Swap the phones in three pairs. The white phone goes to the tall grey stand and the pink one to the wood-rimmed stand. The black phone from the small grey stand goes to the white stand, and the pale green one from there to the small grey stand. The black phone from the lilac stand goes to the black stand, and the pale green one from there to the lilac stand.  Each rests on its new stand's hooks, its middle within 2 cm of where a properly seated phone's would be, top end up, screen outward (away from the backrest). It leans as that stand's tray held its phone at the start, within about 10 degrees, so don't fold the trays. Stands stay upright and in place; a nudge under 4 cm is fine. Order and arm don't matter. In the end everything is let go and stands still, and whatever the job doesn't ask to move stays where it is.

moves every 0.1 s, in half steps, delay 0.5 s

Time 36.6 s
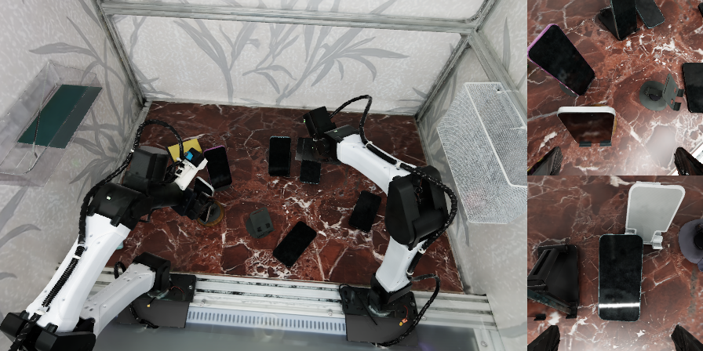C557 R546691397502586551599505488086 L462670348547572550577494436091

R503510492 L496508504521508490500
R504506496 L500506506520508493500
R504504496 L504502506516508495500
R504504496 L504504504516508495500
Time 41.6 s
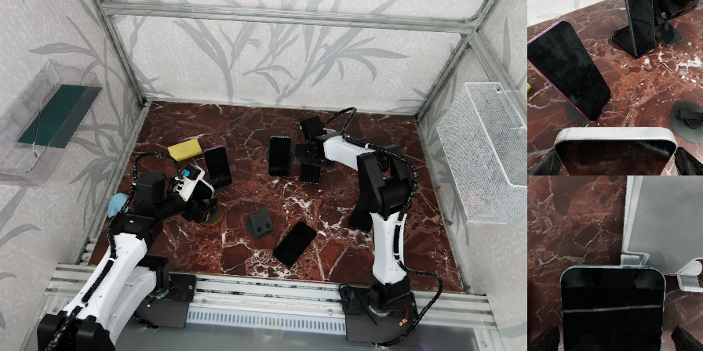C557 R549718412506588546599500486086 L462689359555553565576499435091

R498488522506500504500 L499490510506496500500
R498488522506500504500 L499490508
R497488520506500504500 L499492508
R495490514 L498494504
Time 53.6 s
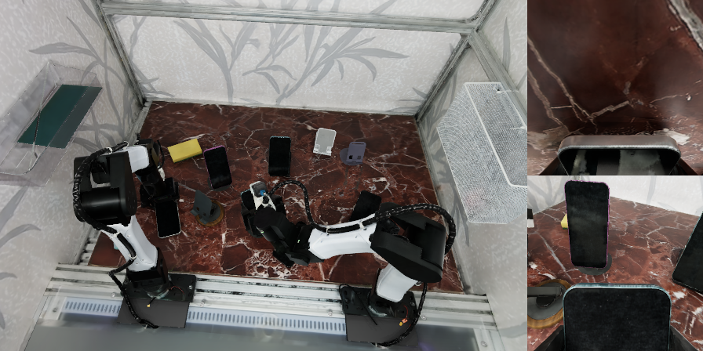C557 R497693356459539582590501544081 L425722365507599493596495527081

R532528468493500482500 L498474474484498499500
R543520451491500483500 L501450490486498499500
R546500439489502489500 L507428516494498500500
R534488447482506499500 L513410537510496505500
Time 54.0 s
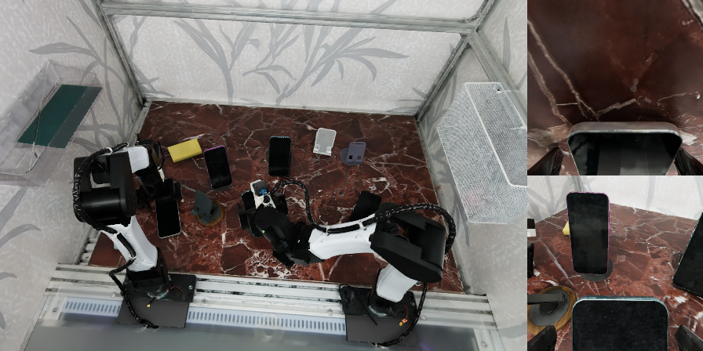C557 R497692356458537583590503544090 L424722364505600492596497527090

R524490464472510506500 L521406539521492509500
R517500483470512504500 L522414527521492509500
R517500491468514506500 L526406530529492510500
R520494493467516508500 L528404534533492510500
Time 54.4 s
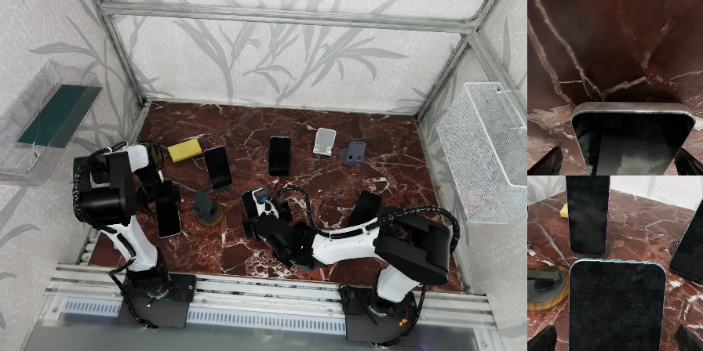C557 R500696350460542581589497546090 L424720361506599485596499528090

R526492494468516508500 L532404534535492512500
R528492494467518508500 L540402533539492511500
R532496496464518507500 L544402533543492511500
R530498494466518504500 L542412531541492511500
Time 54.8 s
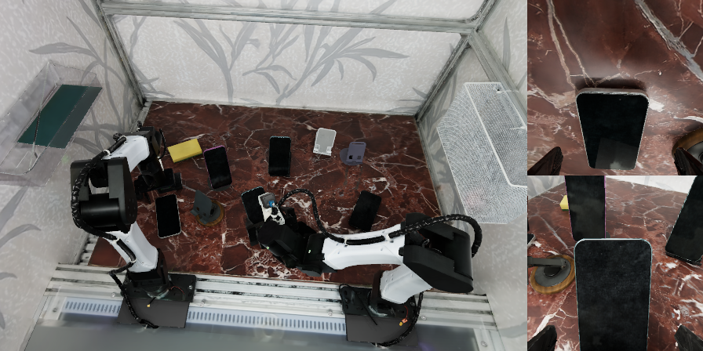C557 R504695345462550578591504542090 L426708366502600494595500531090

R532498496466518506500 L550416529543492511500
R534498494464518507500 L558420528545492513500
R532496496468518506500 L554428528543494509500
R534496496464518505500 L560432530547492509500
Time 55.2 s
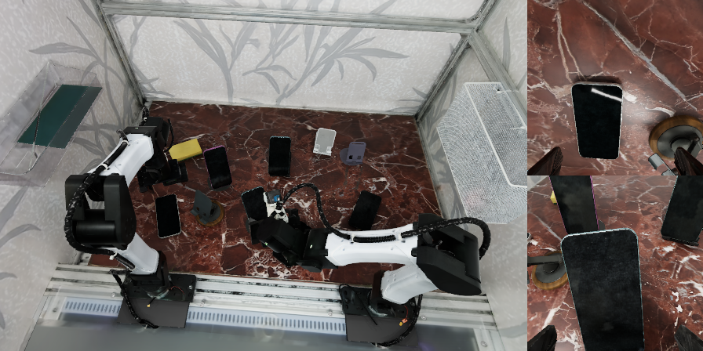C557 R506694344465557574593512535090 L432699369497600507595501531090

R536500493460518505500 L564436532549490511500
R538500493462518505500 L560442530547490511500
R539502489462518503500 L566448531549488509500
R537502485460518503500 L567450535551486508500
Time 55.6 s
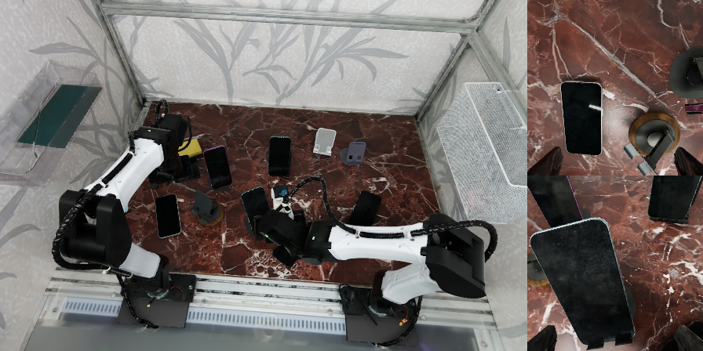C557 R511695344470567568595518524090 L441691370491597521595502530090

R535500488462516503500 L563454534549486507500
R539502487458520503500 L571462537549488507500
R543506485452522503500 L573464543551486508500
R533502486462518503500 L553464540542486505500
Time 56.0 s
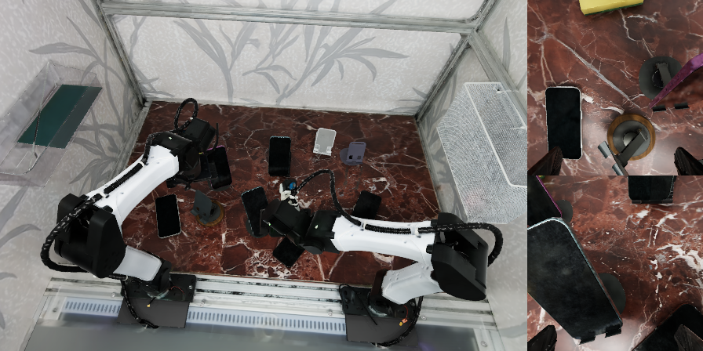C557 R516696344475577559597523510090 L454686371484591538596504529090

R535506482458518501500 L545460539540488501500
R537512477452520499500 L537450540538488497500
R543514481446524500500 L531450536532492496500
R543514479444526500500 L526456528526494494500
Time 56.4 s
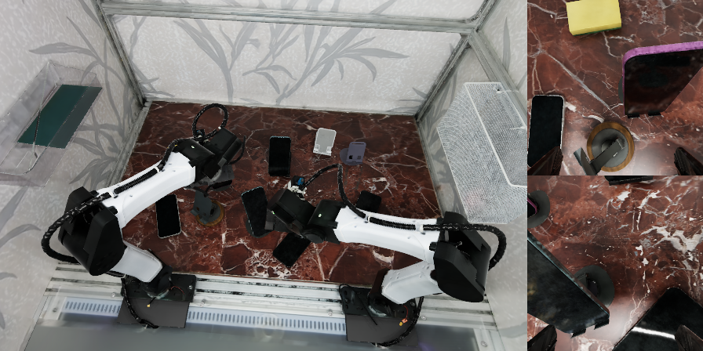C557 R521697345479585548597525497090 L465685373477582552595506531090

R540514471442526500500 L516460523520496493500
R536514469440526500500 L511462519518496493500
R534512470440526500500 L513464519516498493500
R534510468440526502500 L513464517516498495500
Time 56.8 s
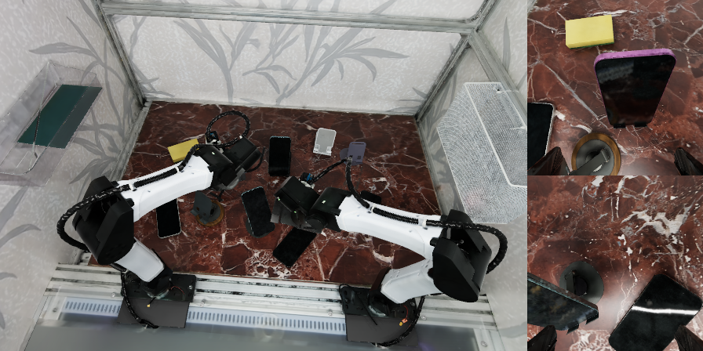C557 R526698345482592535595525481090 L470685375473575560594507534090

R526504466452520501500 L511468515512500495500
R524502464454518501500 L509476509508500495500
R520498467454518501500 L502488504
R520498473458518501500 L500494500
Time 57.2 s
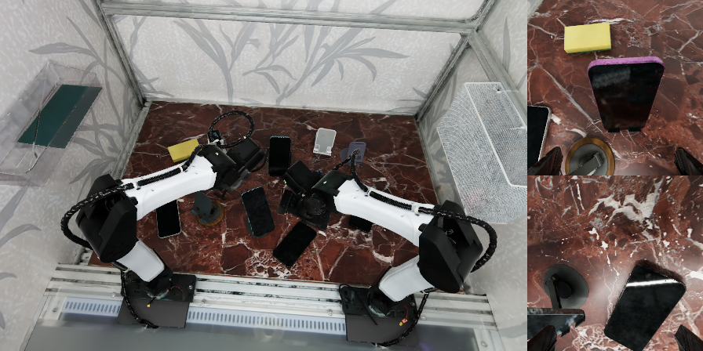C557 R530700346485597518591521465090 L470684376472574562593505536090

R522498472456520501500
R522498468454522501500
R516496471460518501500
R514494469464514501500
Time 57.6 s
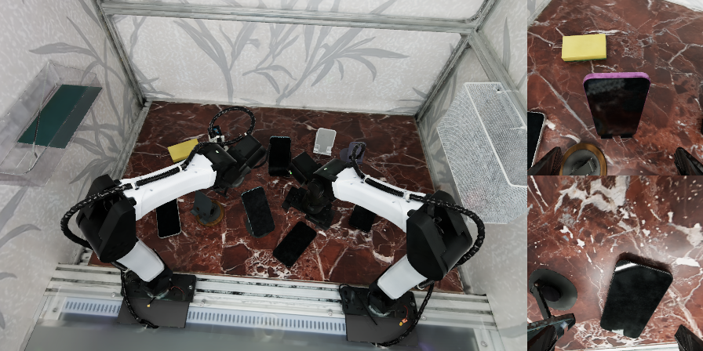C557 R533702345485599502587514453090 L472680378473571565593502537090

R512490467466512500500
R512488471472510500500
R510488473476508500500
R510488471480506499500
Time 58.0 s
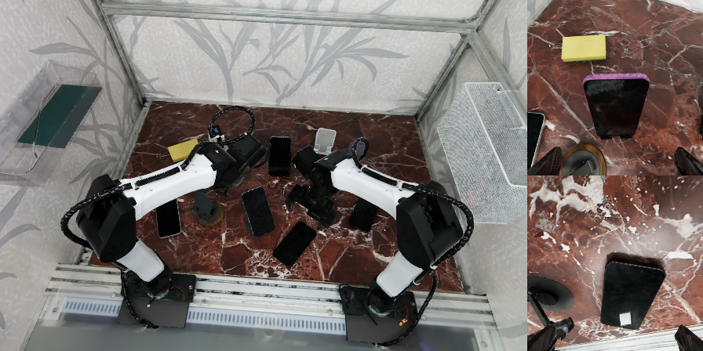C557 R536704346483598488581507442090 L472680378473571565593501537090

R508488473480506499500
R508488473482506499500
R508490477484504499500
R508494477486502497500
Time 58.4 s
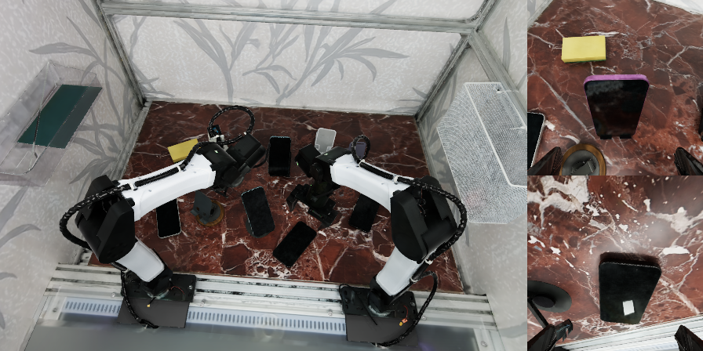C557 R536705345482597483580504440090 L472679378474570566593501537090

R509496483490502497500
R507498489494500496500
R504500494
hold
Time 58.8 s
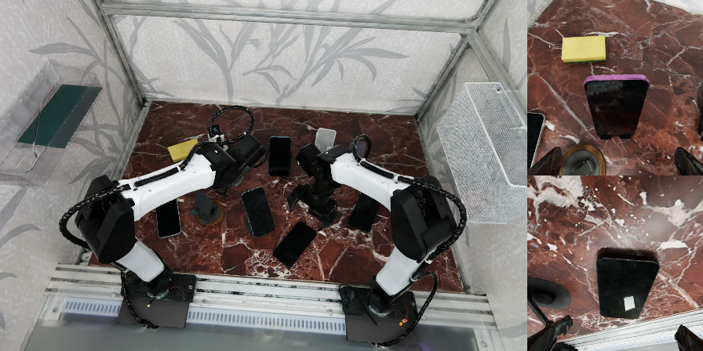C557 R536704344480596479579503438090 L472679378474570566593501537090

hold
hold
hold
R490528503504500504500 L489520521500500502500
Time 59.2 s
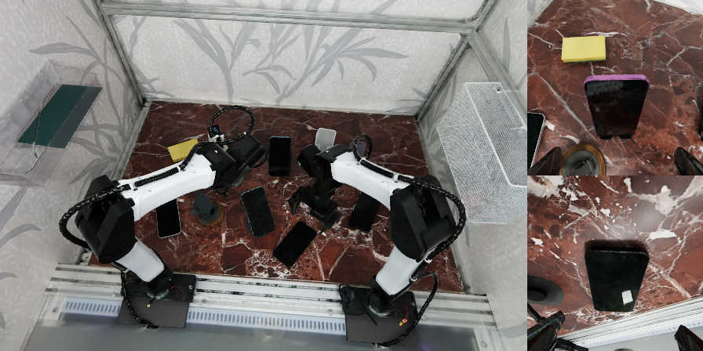C557 R537703342481595475578499438090 L472679378474570566593501537090

R482554503506502506500 L481536539500500504500
R482556501506502506500 L483538537
R486562497502502504500 L483550537496502506500
R484554497502502504500 L491556537494504506500
R486554495 L491558537494504504500
R487542493 L494550526494502504500
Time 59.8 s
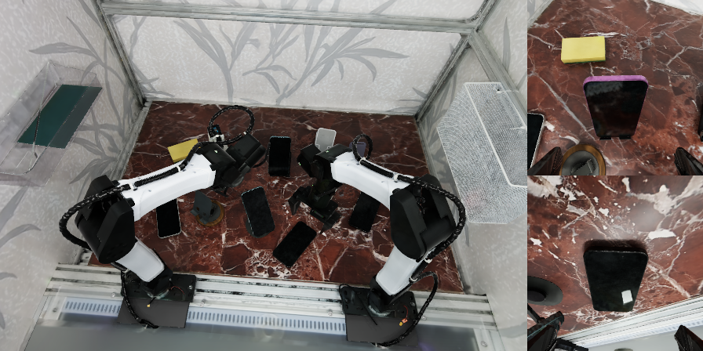C557 R537704342481595476578499437090 L472679379474570566593500537090

R489536493 L497546520494504502500
R491532493 L497542518494504502500
R493532488500500502500 L493544519494502502500
R495532488 L491546515494502502500
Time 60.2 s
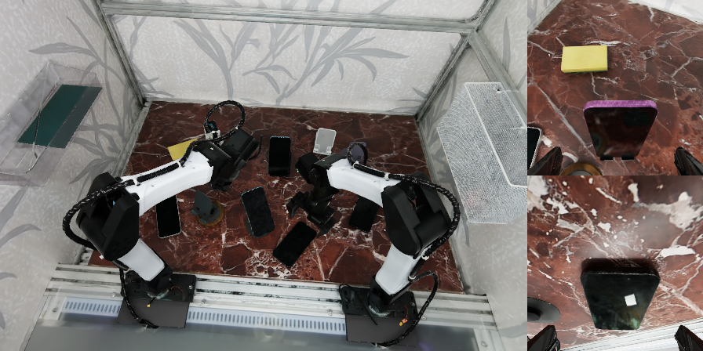C557 R536712342480595476577500436090 L468682385472569567592501538090

R495528488 L495546512492502503500
R499526488498500500500 L499542512494502500500
R501522490496500498500 L505536516
R503520490 L507530514496502498500
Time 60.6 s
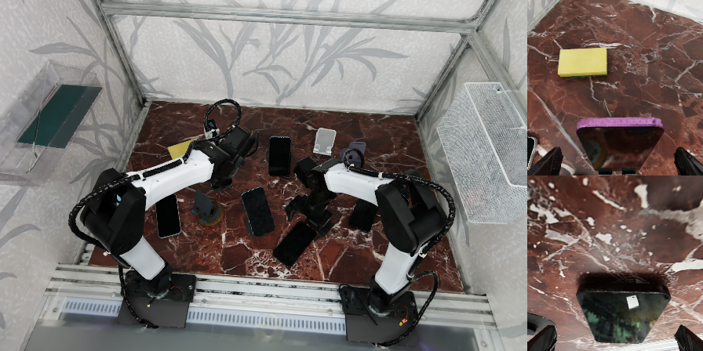C557 R535717341480595477576500435090 L467685390471568567592501538090

R501516490 L505528510
R501510492 L505522508
R499508492 L505522508
R501508492 L504522506
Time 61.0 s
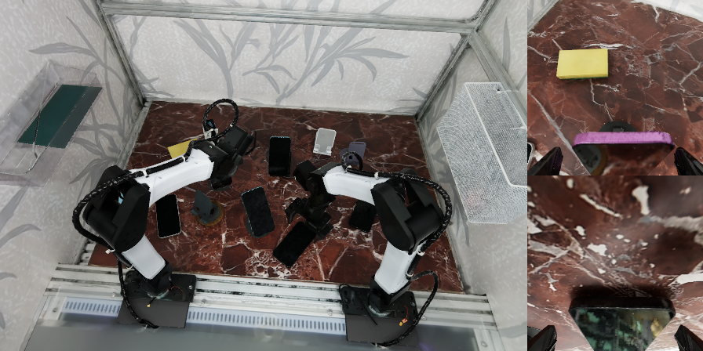C557 R535720341480595476575500434090 L466687391471568567592501539090

R501508492 L504522506
R501508492 L502520504
R501508492 L502514502
R500504494 L500506500
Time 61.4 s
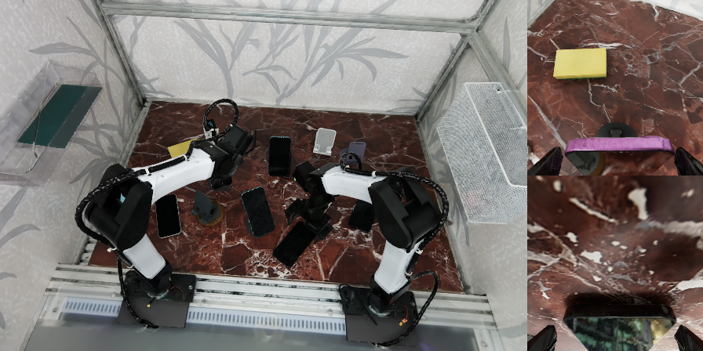C557 R536721341481595475575498434090 L466688392471569567592501539090

L498506498
L498506496
L498504496
L498504496
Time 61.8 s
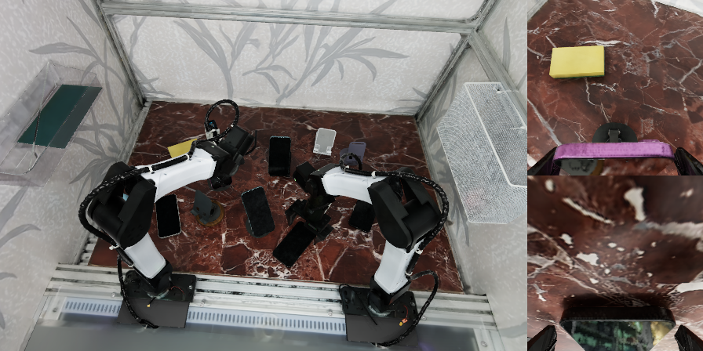C557 R536722340481595475575498434090 L467690393472570566592501538090

L498504496
L498504496
hold
hold
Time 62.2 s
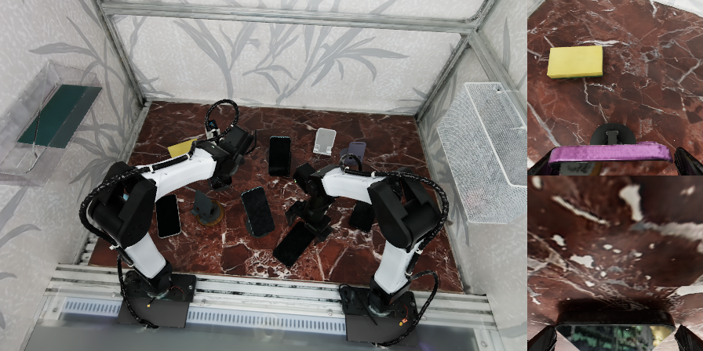C557 R536722340480595475575498434090 L467690393472570566593501538090

hold
hold
R500500500500502500460 L500498500500500500460
R500500500500502500460 L500498500500500500460
R500500500500502500460 L500498500500500500460
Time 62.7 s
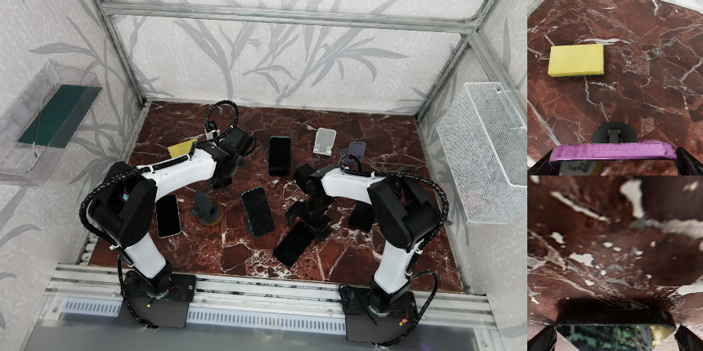C557 R536722340480595475576498435090 L467691393472570566593501538090

R500500500500500500460 L500498500500500500460
R500500502500500500460 L500498500500500500460
R500498502500500500460 L500498500500500500460
R500476500 L498482502502498502490
R502454498 L496464504
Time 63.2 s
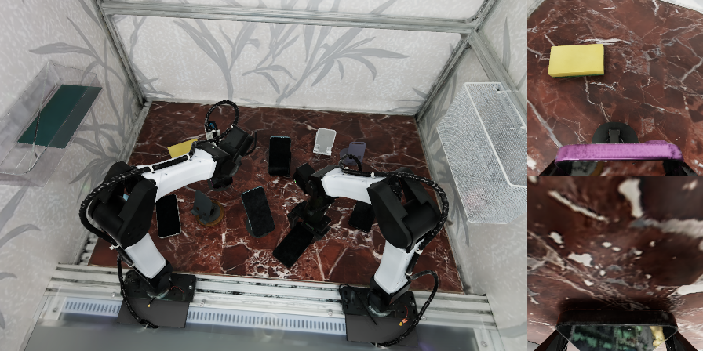C557 R536722340480595475575498434072 L467691393472570566593501538072

R504430500 L494450504
R504410504502498498490 L493434509
R514410521516486495490 L495416512508502497490
R526420530527476490490 L495402514508504497490
R543432543535470484490 L494392500506520496490
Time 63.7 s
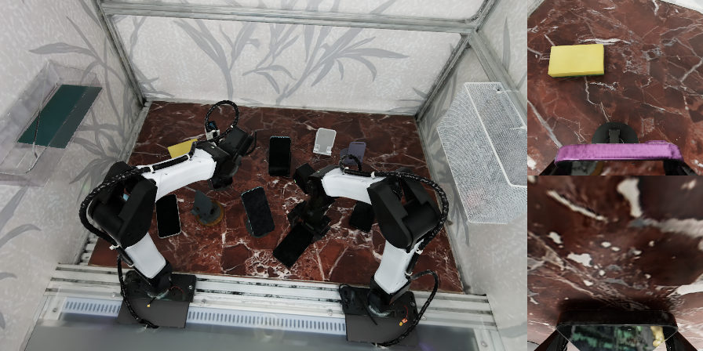C557 R536721339481595474575497434072 L466691393472570565593502538072

R548436559541470481490 L491382485504534496490
R543444577543472483490 L484376471506544494490
R538448586543476485490 L482376467508546493490
R534456580537480487490 L488398473508540493490
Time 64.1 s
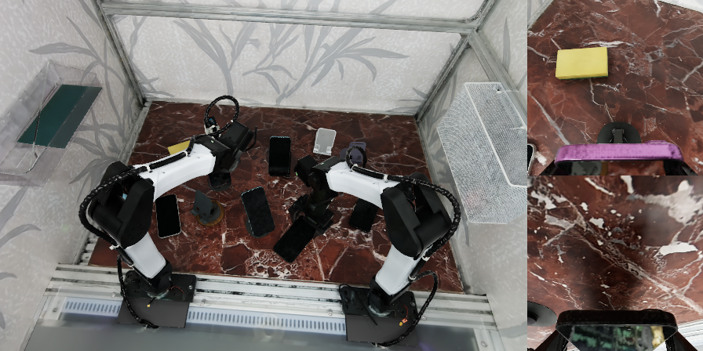C557 R536711341481596478576500435072 L466687393470571564593505538072

R532456588539482487490 L486416467506542496490
R531454600541482487490 L483426459504546496490
R525456593537486489490 L486434465506540496490
R523454601541486489490 L487442461508538495490
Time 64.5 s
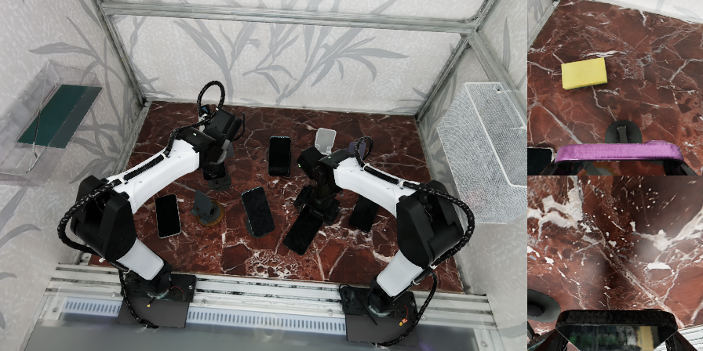C557 R541704347490599492584504446072 L463673390481572567597503525072

R523456605541486487490 L491458457506540498490
R526454610541486487490 L489468455506540498490
R527450622543488485490 L488474447506542496490
R525452627545488485490 L492476442510544495490
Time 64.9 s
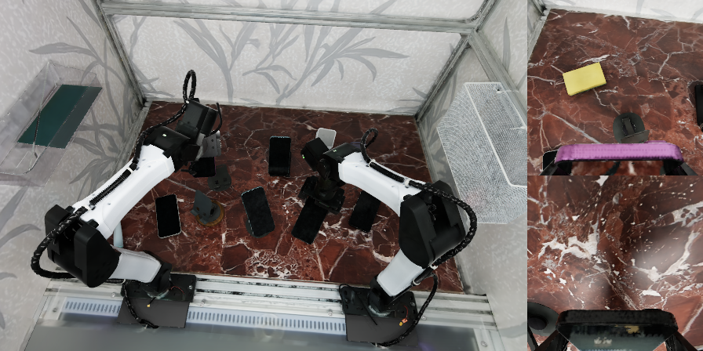C557 R546700357497600506589506455072 L457661384496572569600500506072

R525454625545488483490 L496480442510546495490
R525450627545488483490 L502490440512548495490
R525446631545488483490 L508498441512548495490
R524440637547490485490 L510506439514548495490
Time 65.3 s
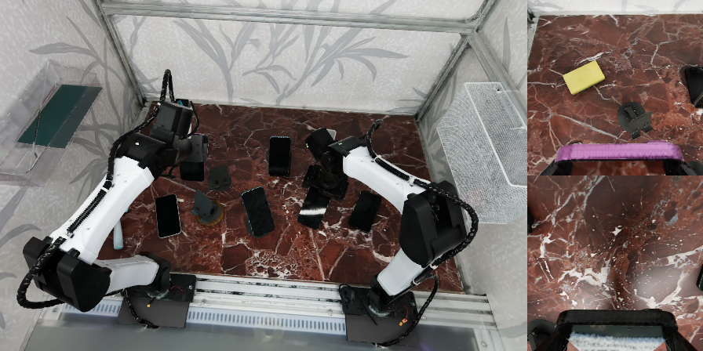C557 R549697366500598518591507460072 L454659378505573568600500492072

R524438637547490485490 L514512439514550495490
R524436637549490485490 L518516439516550495490
R523434635549490483490 L522518440516550495490
R520440611541494487490 L525506460516540495490
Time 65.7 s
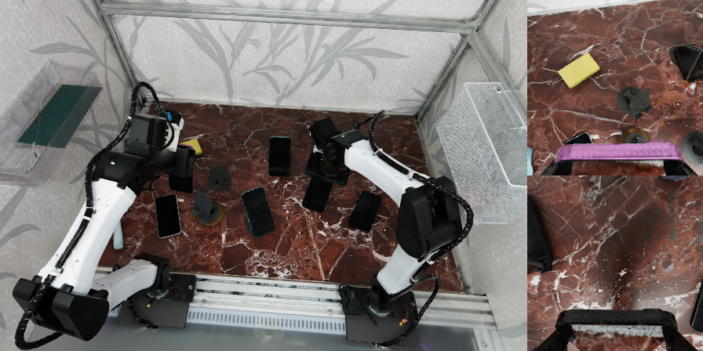C557 R552693381505594533594506468072 L449660367518573566597499474072

R519438603539496487490 L526502468516538495490
R519438597537496489490 L526498474518534495490
R519438595537498489490 L522506474516530495490
R520440591537500491490 L522502474516528495490
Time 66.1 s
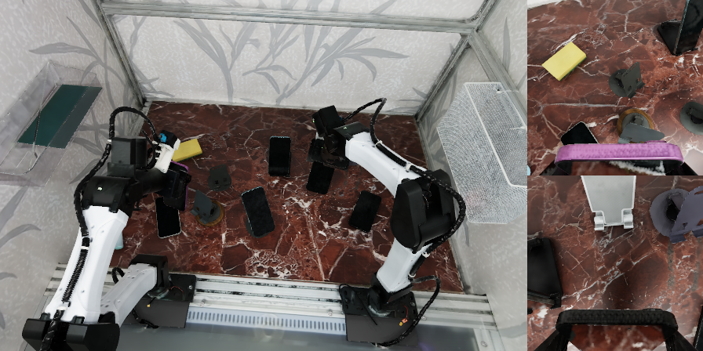C557 R554690393507589544596505474072 L447666358529573563592498460072

R518440585535500492490 L523494480516526493490
R515444573532502494490 L519486489516520493490
R515442569530502494490 L520486493516518493490
R517442567530502496490 L520486493514518493490
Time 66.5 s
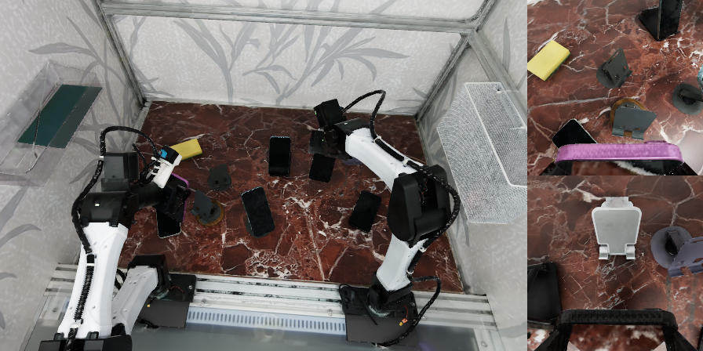C557 R555688401509585552598503479072 L448671351537571560586499449072

R517442567530502496490 L520488493514516493490
R517444569530504496490 L518488493514516493490
R515444569532504496490 L518490493514516493490
R515444565530504496490 L518486495514514493490
